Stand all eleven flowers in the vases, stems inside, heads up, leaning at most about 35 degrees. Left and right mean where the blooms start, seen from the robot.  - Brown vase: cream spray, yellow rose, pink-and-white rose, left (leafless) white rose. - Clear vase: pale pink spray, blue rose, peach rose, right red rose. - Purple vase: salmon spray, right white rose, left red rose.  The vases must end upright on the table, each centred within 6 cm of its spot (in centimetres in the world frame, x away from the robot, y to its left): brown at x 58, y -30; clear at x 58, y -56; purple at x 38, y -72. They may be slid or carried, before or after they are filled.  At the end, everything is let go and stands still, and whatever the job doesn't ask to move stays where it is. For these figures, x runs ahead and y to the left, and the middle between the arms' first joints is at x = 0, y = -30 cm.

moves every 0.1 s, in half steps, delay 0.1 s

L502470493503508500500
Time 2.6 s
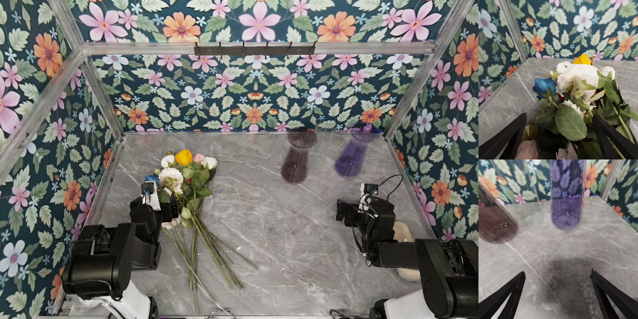C551 R597704371501553585599509493094 L427699374492532594600500508094

L500442486507514499500
L500434486507516499500
L509424483508520500500
L519436482503526500500
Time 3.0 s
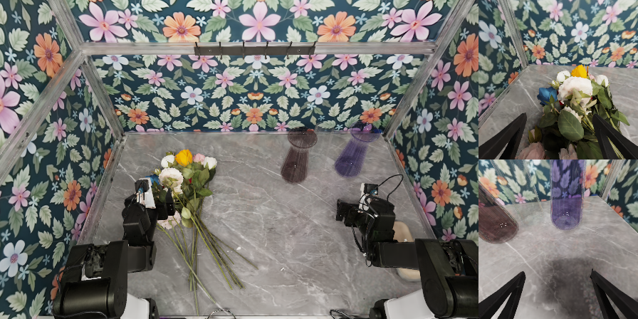C551 R597704371501553585599509493094 L427689372497527596600499504094

L520426481503528500500
L516440490503524500500
L538444500504526502500
L561454506503528500500
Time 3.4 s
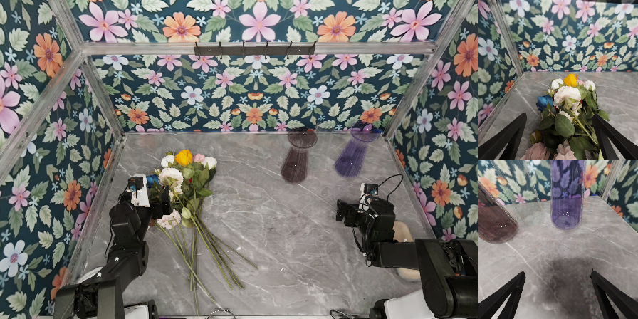C551 R597704371501553585599509493094 L429680369507524597600497494094

L554460504503522500500
L565456513507520502500
L570464519508518500500
L584472525508518500500
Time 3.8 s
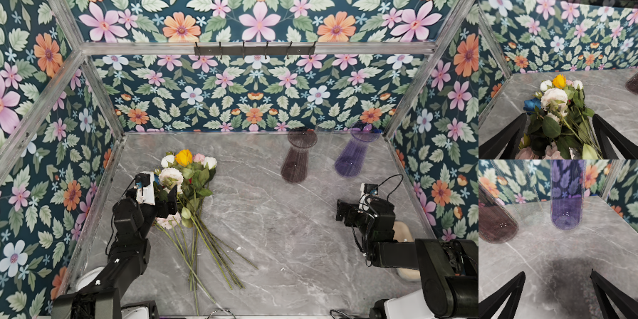C551 R597704371501553585599509493094 L437678370517525595599497483094

L581474528508514500500
L577468532513508499500
L574458534517506498500
L573454539520506498500
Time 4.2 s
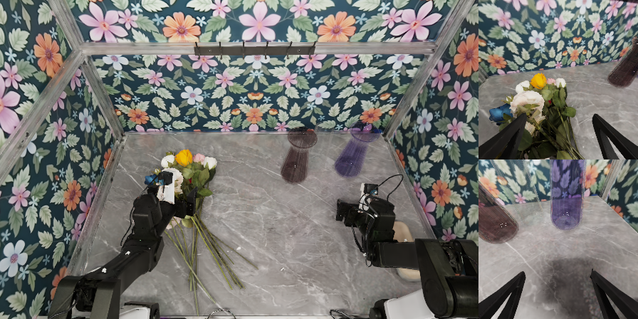C551 R597704371501553585599509493094 L452681372528529592596497472094

L573452539518506496500
R505478520509500497500 L573452539520506495500
R512456541517502495500 L577450537520506495500
R512454541517502495500 L550452530517502495500
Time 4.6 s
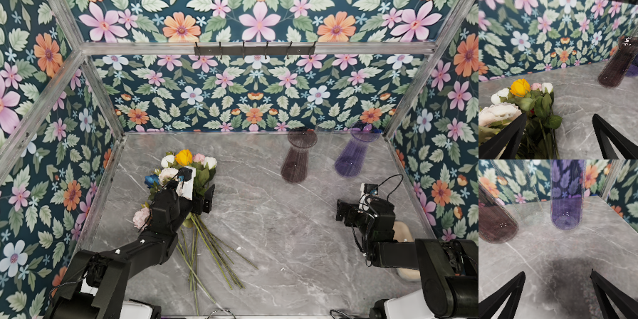C551 R597704371502553585599509493094 L465681376535528590593497465094

R516434557527502494500 L543454528517500495500
R518422563531502492500 L540454528517500492500
R521416571534502490500 L550458530516502493500
R521406577537502490500 L559460527514506492500
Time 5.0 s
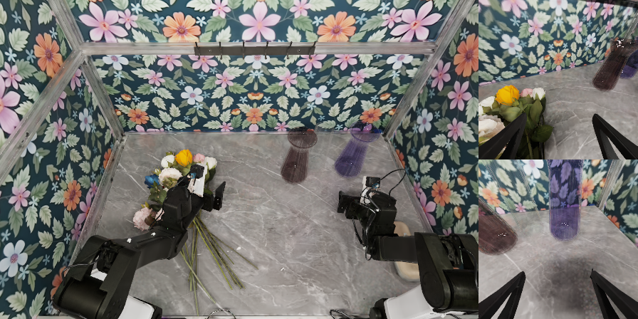C551 R599699377503546588599508492094 L473681378538526589592498462094

R521402577540502490500 L559456527516506493500
R521404574538504488500 L557456528514504492500
R519402573538504488500 L566460529514506492500
R521400571538504488500 L576462530514508492500
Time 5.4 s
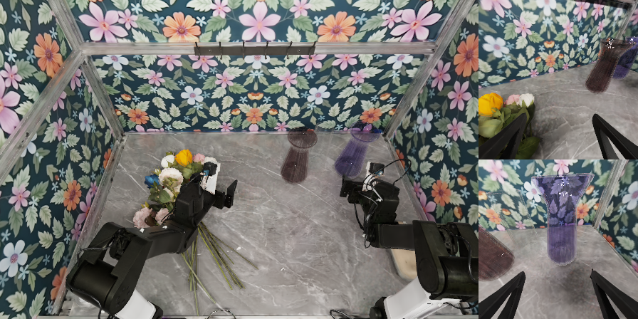C551 R601689387506534594600506492094 L483681381542525587590498457094

R520418553533504491500 L557464525513506493500
R515440533524504494500 L559462527513506493500
R508462514516502496500 L564462527514506492500
R505470511513502496500 L583462532514508492500
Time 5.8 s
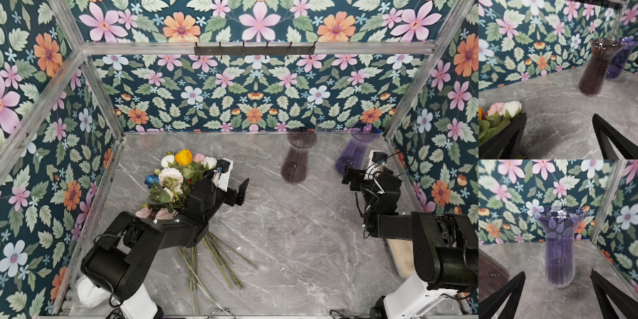C551 R603681394507523597600504492094 L494681384547524585588498452094

R505472511510502496500 L591468529512510492500
R505472511510502496500 L588466529512510492500
R505476509509502497500 L585466532512510492500
R506482506507502499500 L587470530512510492500
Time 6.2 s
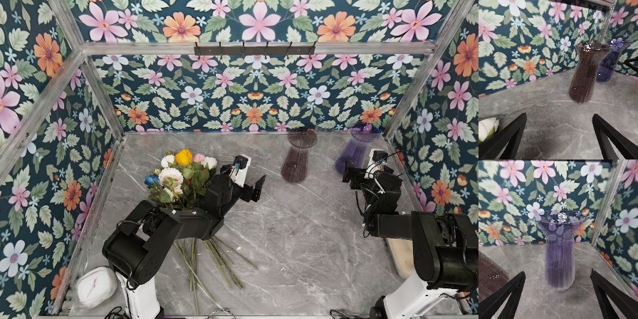C551 R603679395507521598600503492094 L506681387553522582584499446094

R503492503 L587474528510510493500
L560476520509508495500
L555476517509506495500
L550478518506506494500
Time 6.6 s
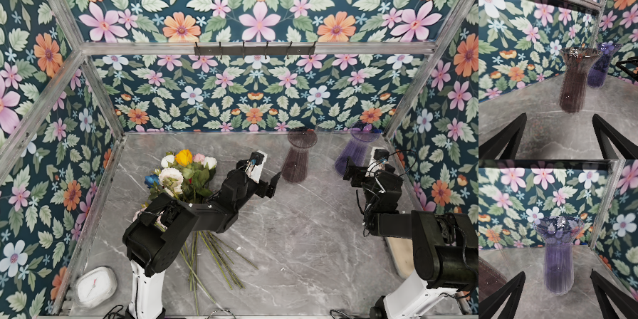C551 R604678395508518598600503491094 L518681390558519579581498441094

L559480518506508494500
L546482511504506496500
L538484508503506497500
L534484509503504497500
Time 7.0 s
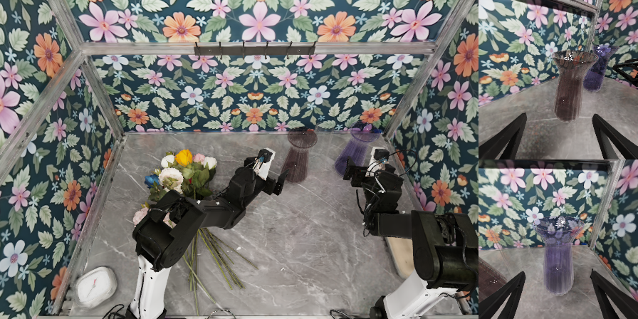C551 R604678395508518598600503491094 L525681393560517578579498439094

L535482511504506496500
L534486509504506499500
L531488506504506499500
L531484506503506497500
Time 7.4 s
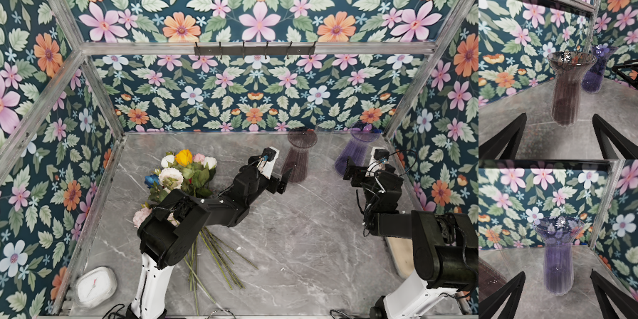C551 R604678395508518598600503491094 L528681394561517577579498438094

L532484505504506496500
L531482504504506496500
L527484502503504497500
L521482502504504499500
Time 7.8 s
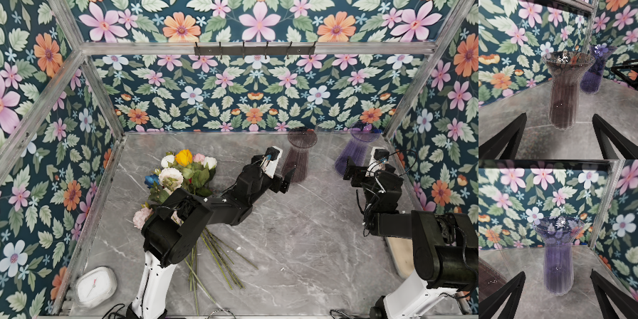C551 R604678395508518598600503491094 L530681395562517576578498437094

L516480502506504497500
L514482503506502497500
L513482502
L513482502
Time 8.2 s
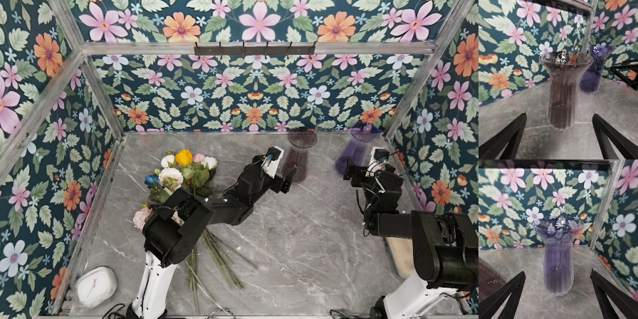C551 R604678395508518598600503491094 L531681395563517576577498437094

L510482502
L507486502
L504492502
L503496500
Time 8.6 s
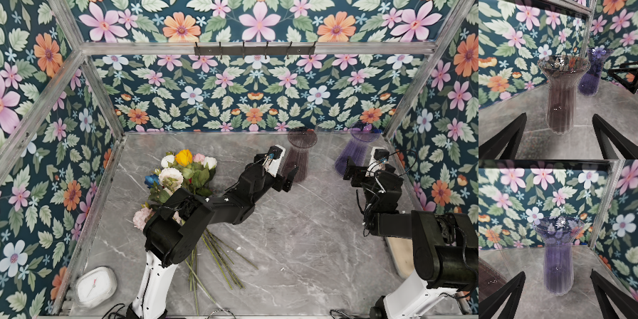C551 R604678395508518598600503491094 L532679395563516576577498436094

hold
L500496500
L500496500
L500496500
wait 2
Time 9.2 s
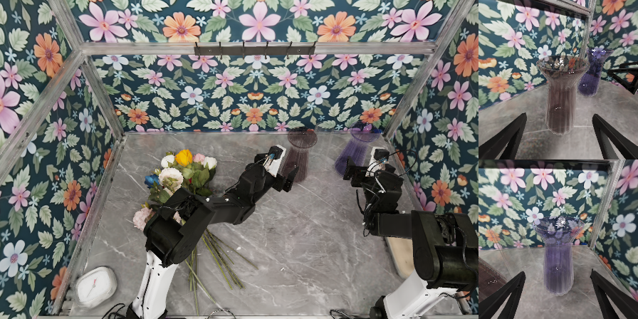C551 R604678395508518598600503491094 L533679395563515576577499436094

hold
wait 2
R506504527 L519498520
R510506554499502499500 L537496539501502499500
R511508572 L550500552
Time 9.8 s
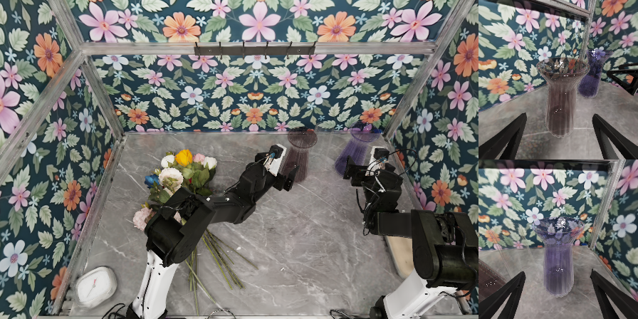C551 R604677398508517598600503491094 L534678397564513576577499436094

R508512567 L544514546
R507514551 L536526538491502505500
R505512531 L522528523490502507500
R505512526 L518526519490502507500
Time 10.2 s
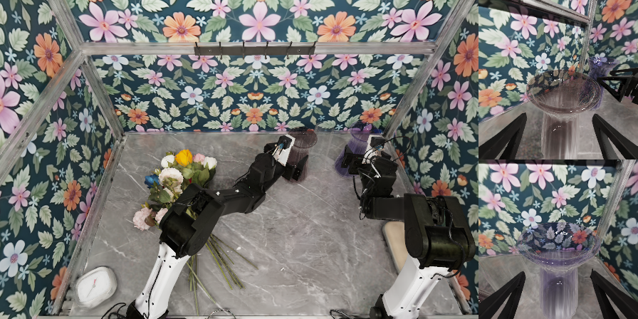C551 R605678409508517598600503491094 L542676405564509576576499435094

R505510523 L514524517491500505500
R505510526 L515522519491500505500
R505512520 L512524516491500505500
R504512518 L511524514491500505500
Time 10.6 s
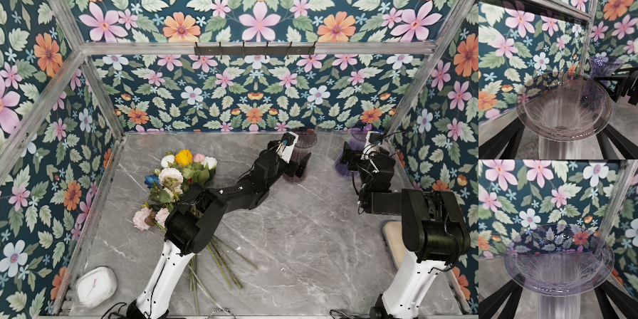C551 R605678413508517598600503491094 L544677408565510576576499435094

R505510517 L510522513493500504500
R504510518 L511520514493500504500
R504508516 L510522513493500504500
R504510510 L505520509493500504500
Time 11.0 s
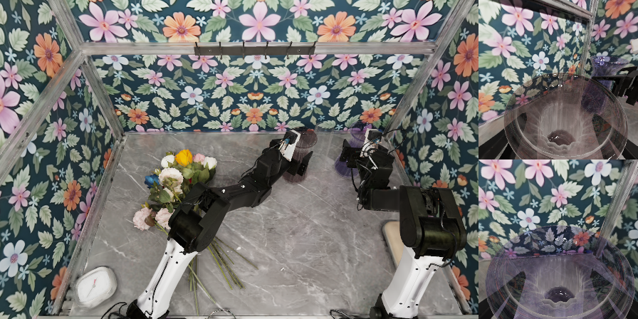C551 R606679416509517598600503491094 L546677410565510576576499435094

R504510504 L501520504493500504500
R503510500 L499518501493500504500
R503508500 L499516501493500504500
R503508500 L499514501494500503500
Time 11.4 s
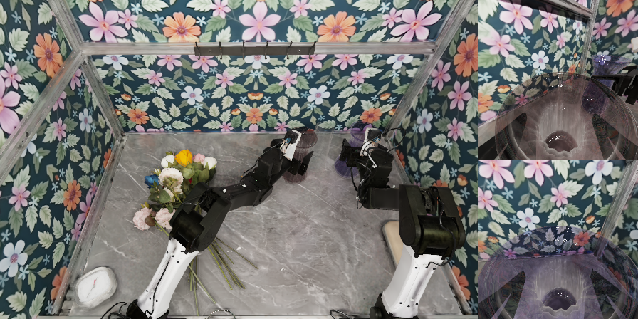C551 R606679417509518598600503491094 L547679411565512575576499435094

R503506500 L499510501
R503506500 L499506501
hold
hold
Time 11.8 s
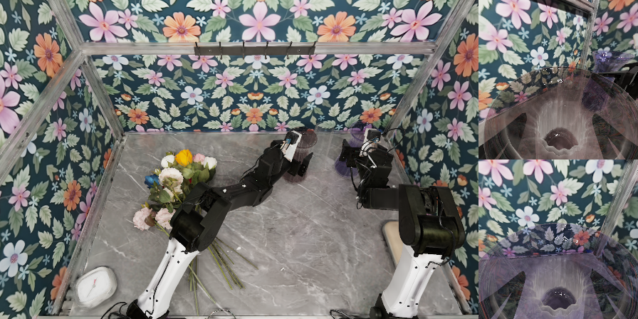C551 R606680417509519598600502490094 L547680411565514575576499435094

hold
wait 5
R500498500501500499463 L500498500500500500462
R500498500501500499463 L500498500500500500462
R500498500500500500481 L500498500500500500480
